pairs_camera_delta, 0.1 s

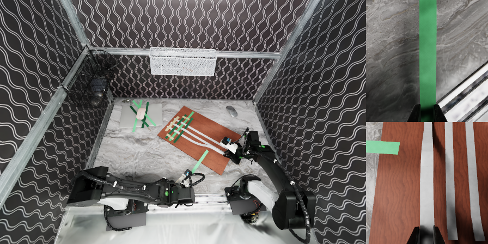R 248 184 878, -52 22 82, 54 -66 52, 14. L -8 338 777, 27 19 94, 81 49 -33, 14. Camera 885, 4 -60 -80

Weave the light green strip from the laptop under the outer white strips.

R: position x=+1 y=-4 z=-8 rotation rx=-1.6 ry=+0.9 rz=+0.4 grip=-5 | L: position x=+1 y=-12 z=-5 rotation rx=+2.6 ry=-0.5 rz=-2.2 grip=-7
